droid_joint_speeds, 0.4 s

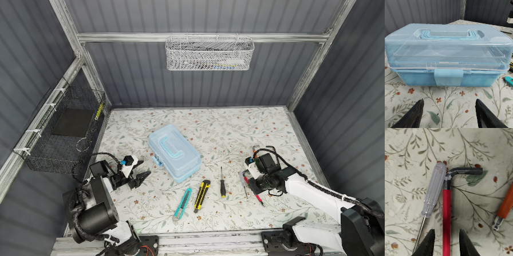R joints 21 70 33 -33 0 -1, 222 -213 36, 30 12 -95, 39 -92 0, 27. L joints 29 87 28 -1 73 58, 293 282 94, 58 -78 -25, -80 -60 2, 64. Camera -120 84 879, 63 -3 -77, -4 -100 1

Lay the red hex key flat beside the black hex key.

[0.01, 0.06, -0.09, 0.14, 0.00, 0.01, 0.69, 0.00, 0.00, 0.00, 0.00, 0.00, 0.00, 0.30]
